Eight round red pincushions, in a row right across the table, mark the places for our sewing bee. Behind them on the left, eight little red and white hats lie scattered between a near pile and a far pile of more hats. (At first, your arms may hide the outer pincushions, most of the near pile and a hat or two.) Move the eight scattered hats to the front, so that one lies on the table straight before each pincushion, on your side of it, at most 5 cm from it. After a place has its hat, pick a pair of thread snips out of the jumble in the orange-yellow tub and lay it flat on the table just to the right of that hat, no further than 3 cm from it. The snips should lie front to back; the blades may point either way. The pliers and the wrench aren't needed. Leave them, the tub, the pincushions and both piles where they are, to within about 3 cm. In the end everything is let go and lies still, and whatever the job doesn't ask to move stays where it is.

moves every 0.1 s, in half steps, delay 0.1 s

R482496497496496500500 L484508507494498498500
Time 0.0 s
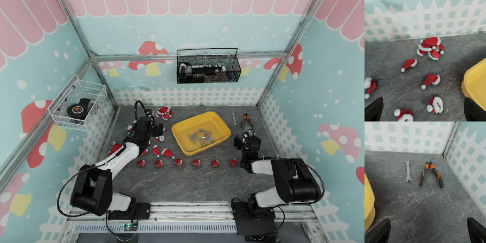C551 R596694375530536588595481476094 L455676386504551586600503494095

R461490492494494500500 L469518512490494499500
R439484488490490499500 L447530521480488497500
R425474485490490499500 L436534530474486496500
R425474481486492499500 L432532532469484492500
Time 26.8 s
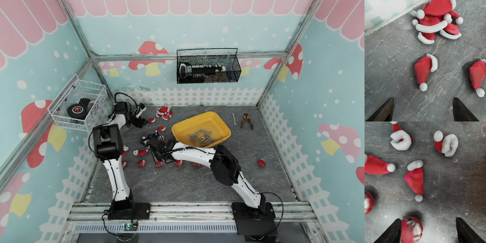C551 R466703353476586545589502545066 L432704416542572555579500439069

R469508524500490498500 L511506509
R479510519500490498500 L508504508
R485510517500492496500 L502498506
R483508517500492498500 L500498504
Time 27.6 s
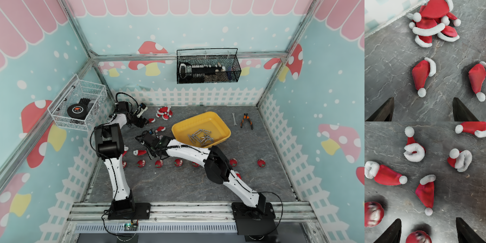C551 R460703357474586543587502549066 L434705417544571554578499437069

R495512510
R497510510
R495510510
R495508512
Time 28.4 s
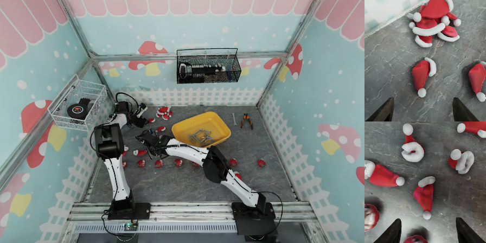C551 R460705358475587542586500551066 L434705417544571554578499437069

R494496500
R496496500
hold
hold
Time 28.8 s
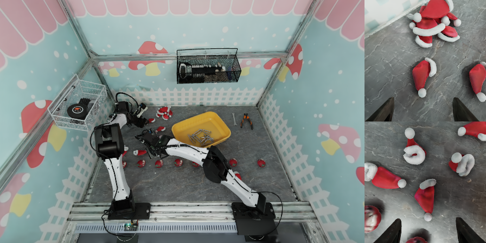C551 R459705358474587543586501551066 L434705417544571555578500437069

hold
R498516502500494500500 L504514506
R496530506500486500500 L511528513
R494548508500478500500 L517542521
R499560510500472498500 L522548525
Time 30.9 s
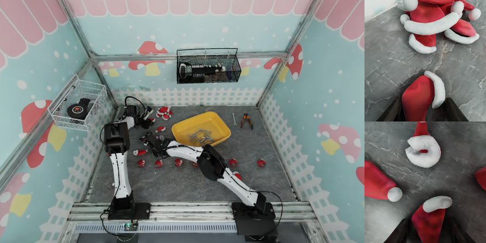C551 R455719363465586538576501565048 L440720425544570556578501437050

R504508496498500498492 L498506498498498502492
R504508494498500498492 L498506496498500502492
R504508494498500498492 L498506496498500502492
R504508494498500498492 L498506496498500500492
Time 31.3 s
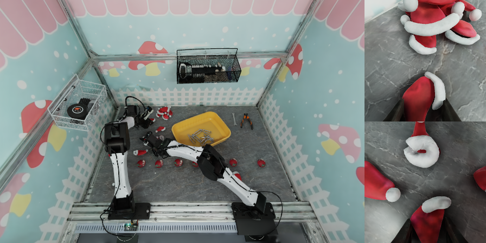C551 R455719363466586538576501565038 L441720425544570556578501437041

R504508496498500498492 L498506496498500500492
R504508498498502498492 L498506496498500500492
R504508498498502498492 L498492496498500500492
R504508498498500498495 L498478496498500500492
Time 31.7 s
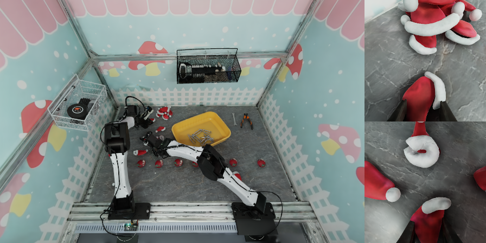C551 R455719363466586538576501565031 L441720425544570556578501438036

R506494498498500498495 L502454494498500500495
R506480498498500498506 L504432492498500500495
R508456496 L515416483500500500506
R510432495 L523400477
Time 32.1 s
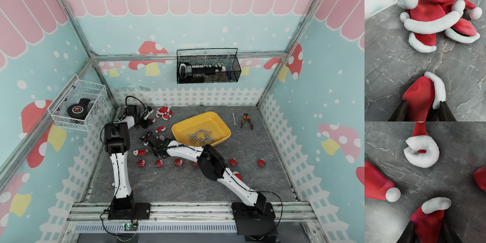C551 R456719363466586538576501565030 L440720424543573554579499438035

R514424495 L529400480508502500500
R516418497 L529414484510502497500
R514412499506500506500 L523434489508502496500
R510408503509500509500 L515450491506500496500
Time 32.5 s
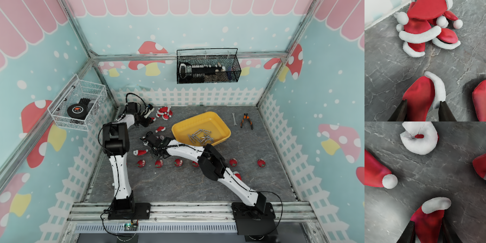C551 R459719360471590534575500566030 L443712421542573553578500438035

R503406510509502513500 L512450493506500496500
R499408512511502515500 L512446497508500496500
R499410514511502515500 L512442501510502497500
R501414514511500515500 L512440503512502497500
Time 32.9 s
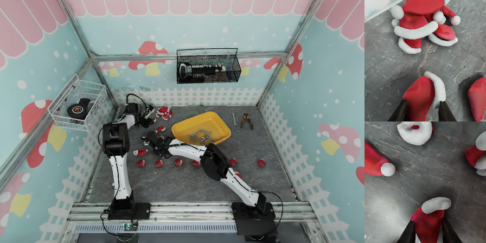C551 R463717359473590533576499566030 L444713420542575552579498438035

R497414514513500515500 L510442503512502497500
R491414517513500517500 L510442503512502495500
R483414519513500517500 L510442503512502495500
R479416521515500519500 L510446505512502495500
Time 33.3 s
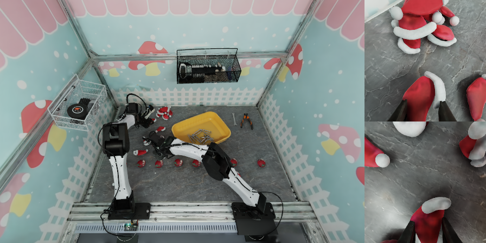C551 R465716358474591532576499565030 L444711419542574553579499438035

R479418521513500519500 L510460505508502496500
R479418521513500519500 L508484502
R481418521513500517500 L506502500
R481424519513500517500 L502506500
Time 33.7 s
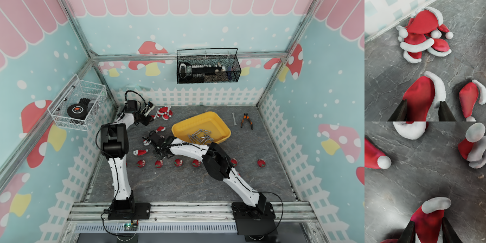C551 R465714358472590533576500565030 L445705420543571555578501438035

R485442513511500513500 L500508500
R491470509506500508500 L500508500
R498496504 L498508500
R502512500 L498508500
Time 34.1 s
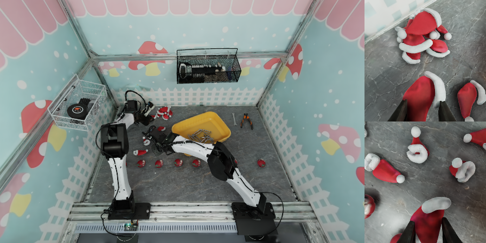C551 R462704361465586537576503565030 L445705420544571555578500438035

R504514500 L498508500
R504514500 L498508500
R504514500 L498508500
R504514500 L498508500
R504512500 L498508500
R502514500 L498508500
R502512500 L498508500
R502512500 L500508500
R502512498 L500508500
R502510498 L500506500
R502508498
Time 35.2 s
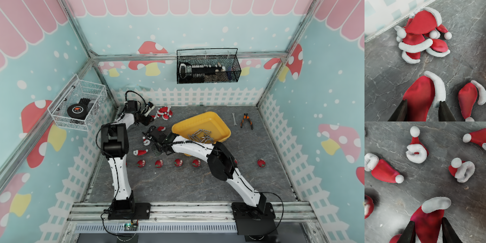C551 R462705361466586537576502565030 L445706420544571555578500438035

hold
hold
hold
R516492495 L511494487
R534484492500502498500 L524488472
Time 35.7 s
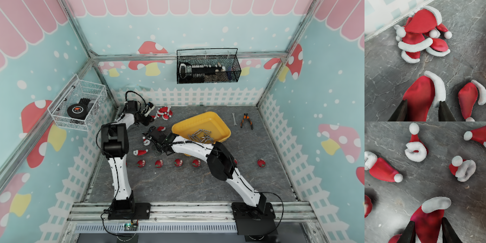C551 R463706360466587537576502565030 L445706420544571555578500438035

R557470485 L541480453500498500500
R565436486504504506500 L553456445
R566404490509506513500 L557426450512494503500
R560392494511506517500 L551414457516492503500
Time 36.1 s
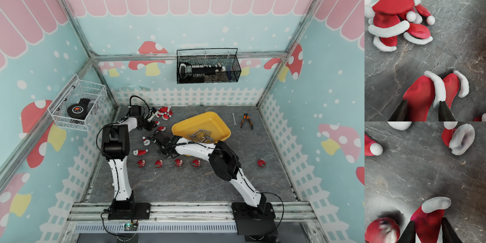C551 R474710356474591533577499564030 L452710411545574549577495437035

R560406492511506515500 L547424457514490503500
R565426488509506511500 L545436453512488501500
R573442484507506510500 L545444449508488502500
R575446481507506510500 L545444447508488502500
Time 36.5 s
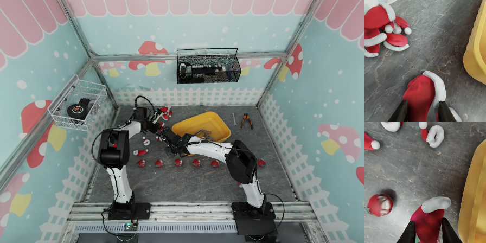C551 R487700354473589536579499561030 L463703400544573552578497438035

R575446483507508510500 L545442451510488501500
R573448486507508510500 L545442449510486501500
R573456486507506510500 L545446449510486499500
R577466483507506510500 L543448449508486500500
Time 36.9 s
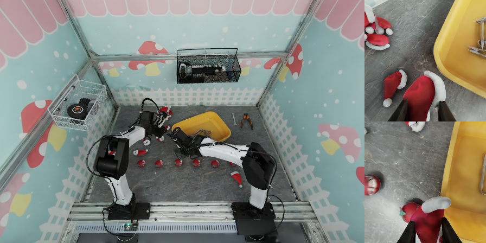C551 R498696351474589537581499558030 L471699391543573553579498439034

R579476481507506510500 L543452449508486500500
R575480479507506510500 L543454449508484500500
R573480482507506510500 L545458445508484500500
R571482482507506510500 L543460447508484500500
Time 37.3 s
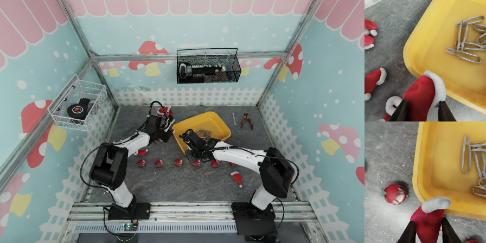C551 R513696347476589539584499555030 L481696381542573554580498440034

R573484482507506510500 L543466449508484500500
R573488480507504510500 L543470451508482500500
R573490480506504508500 L543478451508482500500
R571492478504502508500 L545480451508482500500
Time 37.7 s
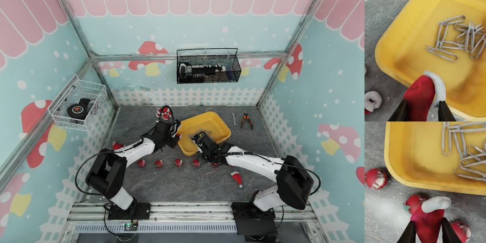C551 R529697343478588541587498549030 L493694370541574554581498441034

R571492478504502508500 L543482455508480498500
R573494476502502508500 L544482457508480498500
R573498474502502508500 L544482457510480495500
R572500472502502506500 L544482457510480495500
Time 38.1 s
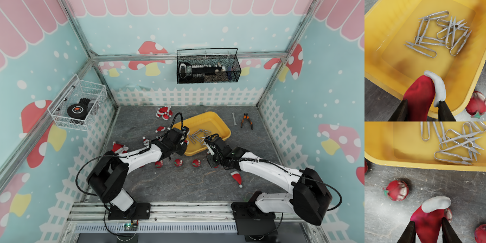C551 R540697341479587544589499546030 L502696361539574555582499443034

R574506467500500506500 L544486457510480497500
R576506467500500504500 L544490459508480498500
R576508465498500504500 L544496461508480498500
R574510465 L546500465506478498500
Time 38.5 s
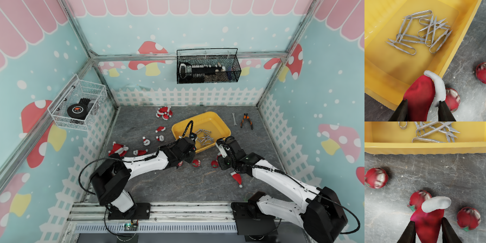C551 R556697338481587546592499539030 L513697350538574556584499445034

R572512464498496502500 L550494467508478498500
R570514462498496502500 L554486467508480496500
R568514460498494502500 L552486465508480498500
R568514460498492504500 L548492463508480500500
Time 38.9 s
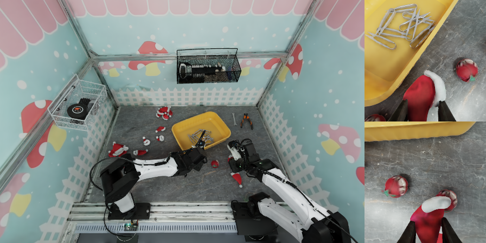C551 R569698335484587548594498534030 L522699342537573557585499448034

R566516460498492504500 L548496463506480500500
R560516460498488504500 L546498461506480502500
R556516461498486504500 L544500463506480502500
R554516463498484504500 L544502463508482502500
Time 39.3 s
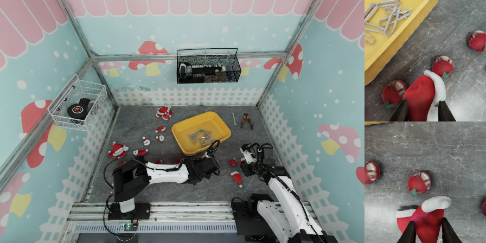C551 R585700331489587548596498527030 L533701333535573558587498450034

R550514465500482506500 L542510463508482502500
R548514467502482506500 L540516464508482502500
R546512471504480508500 L536526470508484502500
R547508477508480506500 L532534474508484502500
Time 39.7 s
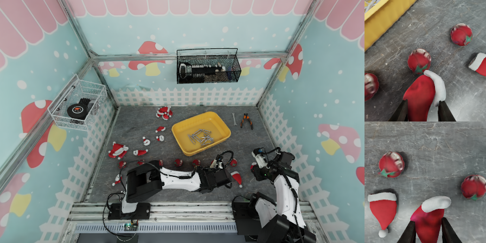C551 R599703325491589545597499523030 L543705325533573559588498453034

R549504485510482503500 L519542485508484502500
R556500491514482501500 L512546493508486502500
R558506495516484499500 L502538504510488499500
R556510499516486497500 L503526512510490495500
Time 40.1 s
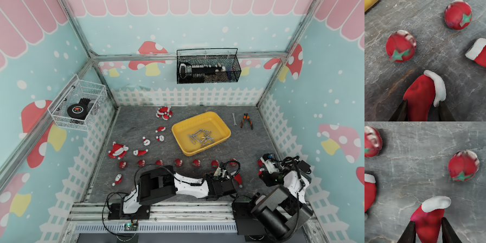C551 R610708319487590542597504522030 L547716320529575559590500456034

R537504508518486495500 L503508514512490495500
R527508512516488495500 L499504512510492497500
R521510515516490495500 L493504510510492499500
R519516513514494497500 L491504511510494501500
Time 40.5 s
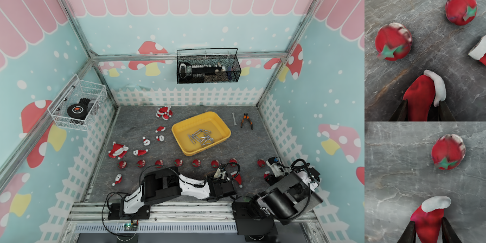C551 R618713317486589543597503525030 L549719320530574560590498457034

R513508513514496499500 L491502509510494501500
R503508514514496499500 L487502509510494503500
R493510512512496501500 L485502509508494506500
R489512511512496503500 L484502507508494506500
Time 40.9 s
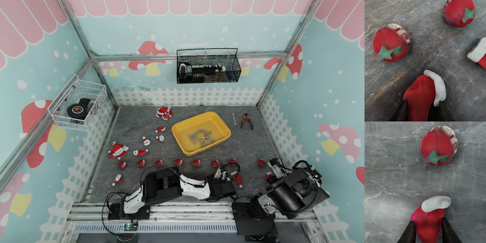C551 R621715317488589544597500526030 L549719320531573561591497458034

R485514509510498505500 L484502507508494506500
R485510509510498505500 L484502507508496506500
R485508511510498505500 L484502507506496506500
R483510511510498505500 L486502507504496506500
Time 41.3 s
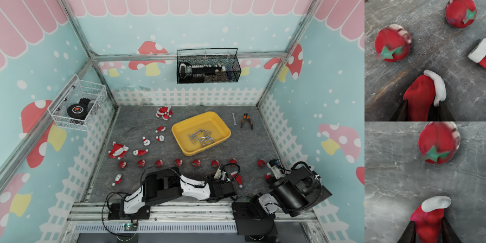C551 R622718317489589544596499526030 L549719320530572563591498459034

R483508509510498505500 L488502505502498504500
R481504509510498505500 L490502503
R483498509510498505500 L494502502
R480498507508498508500 L494502500
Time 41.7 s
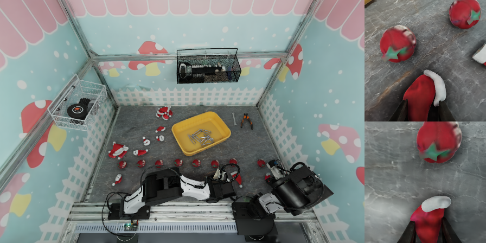C551 R622719318489589545596499526030 L548719321529571564591499460034

R480498507508498508500 L496502500
R480498507508500508500
R480498505506500508500
R486498503504500506500
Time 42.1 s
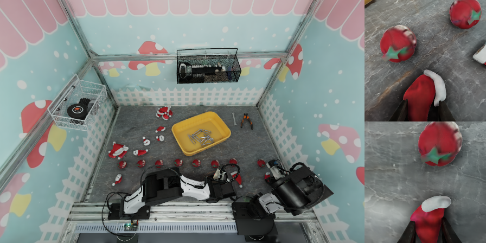C551 R621719319487587547596499527029 L548719321529571564591499460034

R490498501
R494498498
R494498498
R496498498
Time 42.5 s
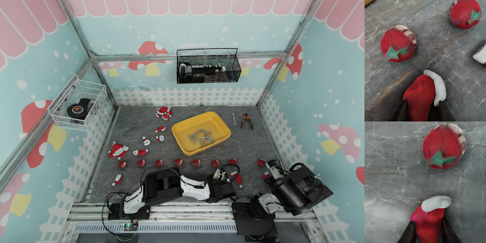C551 R620720319486587548596500527029 L548719321529571564591499460034

hold
hold
hold
hold
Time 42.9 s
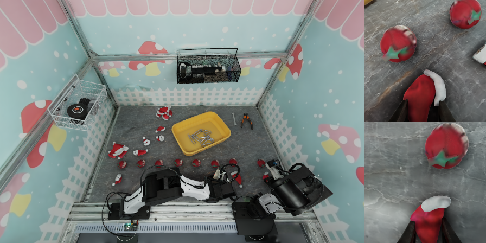C551 R619719318486587548596501527029 L548719321529571564591499460034

hold
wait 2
R502498502500500498514 L500498498500500500514
R502498502500500498505 L500496498500500500505
R502498500500500500508 L500496500500500500508
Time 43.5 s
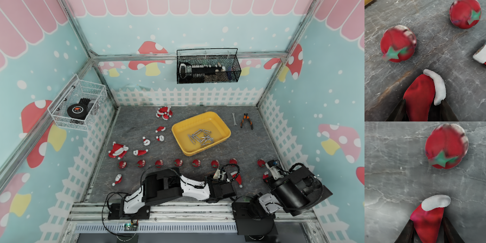C551 R619719318486587548596501527036 L548719321529571565591500460041

hold
R502500500500500500512 L502496498498500500516
R502500500500500500509 L504496498498500498512
R502482500500500500505 L506478496498502498507
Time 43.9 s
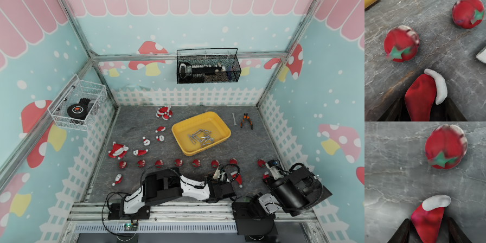C551 R619719318486587548596500527049 L547719321527571565592501460057

R500462500 L506460498
R493438512498494498500 L492438502496502498500
R487424523498490496500 L483418509494502498500
R466432536496486498500 L467414520496502494500
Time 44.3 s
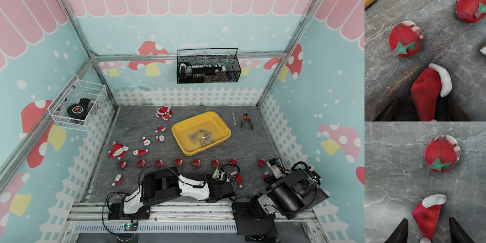C551 R619711321487586549596498529049 L544717320525574562591504458058

R450448541492486500500 L450424531496500494500
R441464546490488503500 L434448538496500496500
R447468549490492501500 L434462538494502498500
R453472555490494497495 L438468536494504496500
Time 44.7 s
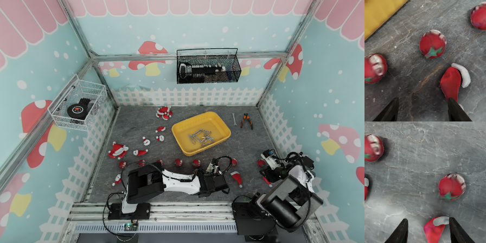C551 R609704329480587545591499542049 L531710324523578559591504459058

R458474561492494494495 L444468537494504494500
R460476565494494492492 L446468537496504494509
R462480566496494492495 L448468537496504492509
R462482570495494490500 L446470537496506492505
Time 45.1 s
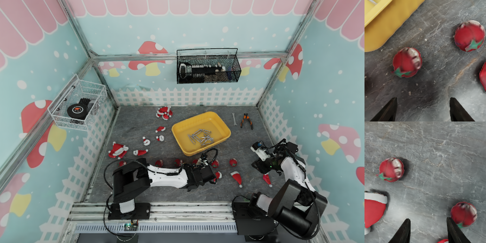C551 R600701336476589539586501551042 L519710328520581554591505459064

R464480574497492490500 L446470539496506492500
R465478578499490490500 L448470541496506494500
R465476580501490490500 L451472545496508494500
R461478579501488490500 L451474547496508496500
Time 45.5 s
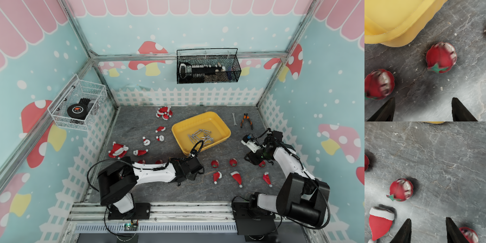C551 R591699346474591533580502559041 L506709333519585549591504459066

R457480579501488488500 L449476551496508496500
R457482579501486488500 L451474553496508498500
R455484579499486490500 L453474557496510498500
R455486577499486490500 L456474561496510498500
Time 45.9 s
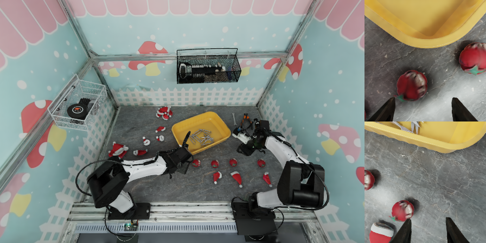C551 R582697357473592529573500568041 L495709340517589543591503459066

R454488575497484490500 L458472565496512498500
R452490571497484490500 L464466572498512496500
R452492571497482490500 L471460582500512496500
R450494569497482490500 L473462588500512496500
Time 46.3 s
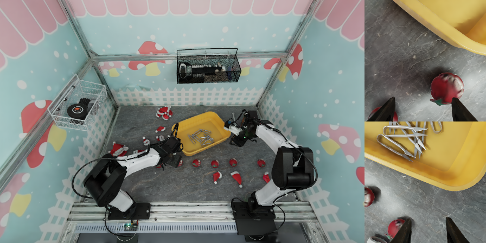C551 R573695368472593524565500576041 L483709347515592536591502458066

R450496569497482490500 L473472586498512500500
R448498569497480490500 L471478586496512500500
R448500569497480490500 L469476586498512500500
R448504567497478490500 L467476588498510500500
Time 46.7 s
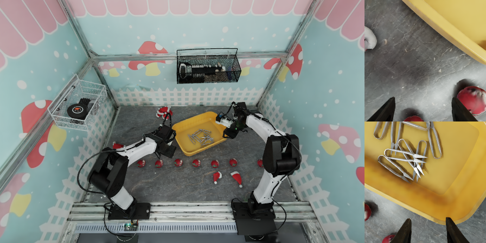C551 R563694382472594519557500582041 L475707360514594531590501456066

R448508563497478490500 L465474588498510502500
R450516561495478490500 L467476588498510502500
R449524559495480490500 L465478586498510502500
R451536555495480490500 L461480585498508502500
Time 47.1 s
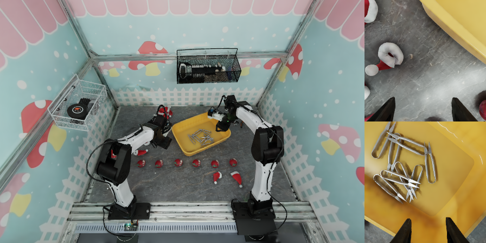C551 R554694393472595516548500588041 L468705372512596526589501455066

R455546545495482490500 L463480580498508502500
R470540528495486490500 L476482562502506500500
R479542519497488490500 L483484547502506500500
R485540517500488492500 L490486539504506498500
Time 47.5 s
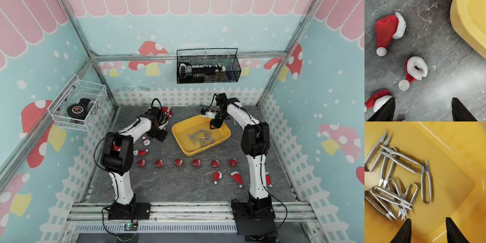C551 R548700399472595511542501591041 L463704380511597523589501453066

R485540521502490492500 L491486543504504498500
R487536517502490494500 L492486541506502498500
R489534513502492494500 L498486536508502498500
R493530512502494494500 L502486530508502498500
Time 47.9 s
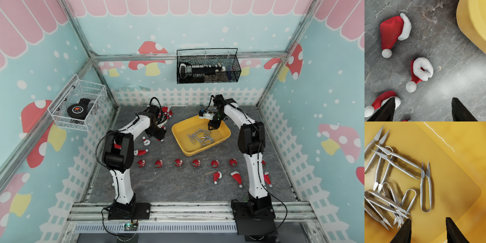C551 R546705400473596509538502592041 L461704382511597521588500452066

R493528514504496496500 L504486530508502498500
R491530515504496496500 L504486530510500497500
R491526515506496496500 L504486532510500497500
R491530513504496496500 L504488526510500497500
